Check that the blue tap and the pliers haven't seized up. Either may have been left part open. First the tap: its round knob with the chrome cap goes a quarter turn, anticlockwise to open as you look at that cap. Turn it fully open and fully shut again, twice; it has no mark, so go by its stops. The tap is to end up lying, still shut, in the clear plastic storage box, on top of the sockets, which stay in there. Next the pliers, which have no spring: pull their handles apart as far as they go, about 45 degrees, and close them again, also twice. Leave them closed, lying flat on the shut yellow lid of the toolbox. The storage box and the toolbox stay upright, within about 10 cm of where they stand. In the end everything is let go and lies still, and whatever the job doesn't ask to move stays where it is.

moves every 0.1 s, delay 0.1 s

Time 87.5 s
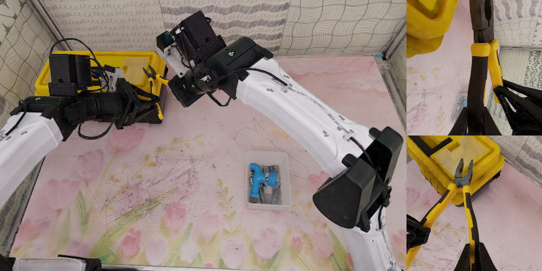C560 R475621354456575550577502564012 L463622345568555548551417522018

R492505498499526505490 L509503515500486505490
R492505499499520505490 L507503512500489504490
R491504499500514504490 L504503511501491504490
R490504499500509504490 L501503509501493504490
R490504499500508504490 L500503509501494504490
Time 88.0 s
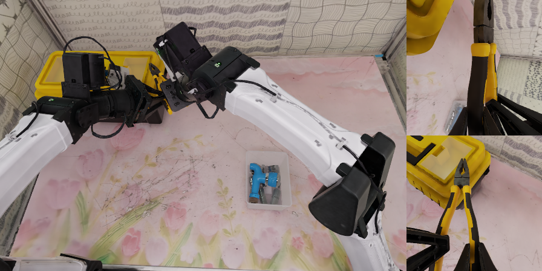C560 R475621352464575556586503551012 L467621347564556552551418526018

R491504501500505503490 L497503507501495503490
R492504502500502503490 L494503506501496503490
R492504505500495502490 L488503503501500502490
R493504507501488502490 L484503500501503501490
R495503508501482501490 L483502496502506501490
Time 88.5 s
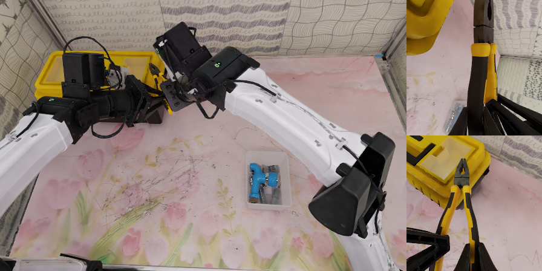C560 R475621353462574555584502555012 L465621347566556551551417524018

R497503508501479501490 L485502495501507501490
R501504506500479501490 L489503492501508501490
R504504506500479501490 L491503491501509501490
R507504505500479501490 L495503490501509501490
R510505503500479501490 L498503488501510501490
